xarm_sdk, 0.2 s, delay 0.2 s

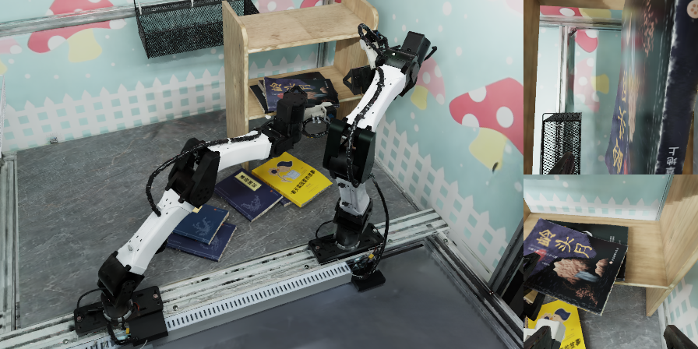R 248 -430 366, 88 8 -46, 9 -100 -1, 79. L 358 -300 265, 88 -48 -2, -4 -2 -100, 52. Camera -726 236 1018, 70 -28 -66, -36 -93 1
right.set_servo_cartesian([247.9, -430.2, 365.8, -179.3, -62.7, 4.5])
right.set_gripper_position(731)
left.set_servo_cartesian([357.9, -299.9, 264.8, -91.4, -2.1, -118.5])
left.set_gripper_position(476)

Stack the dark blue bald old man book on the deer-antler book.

right.set_servo_cartesian([249.2, -426.7, 364.0, -180.0, -63.3, 4.5])
right.set_gripper_position(738)
left.set_servo_cartesian([325.1, -280.1, 256.1, -93.3, -0.6, -118.4])
left.set_gripper_position(520)
